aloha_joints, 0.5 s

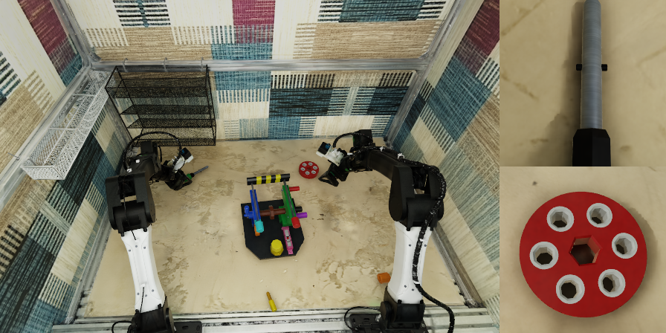R joints -1 126 94 -28 -30 -54, 528 -240 58, 44 49 -76, 83 -54 14, 93. L joints 11 137 104 -34 34 54, 543 312 20, 42 -48 -77, -76 -65 -2, 58. Camera -147 70 872, 65 -2 -76, -4 -100 -1
[0.184, 2.384, 1.819, -0.598, 0.585, 0.940, 0.62, -0.022, 2.205, 1.645, -0.491, -0.525, -0.951, 0.99]

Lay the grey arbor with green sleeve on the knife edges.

[0.184, 2.385, 1.819, -0.598, 0.590, 0.940, 0.08, -0.022, 2.205, 1.645, -0.491, -0.525, -0.951, 1.00]
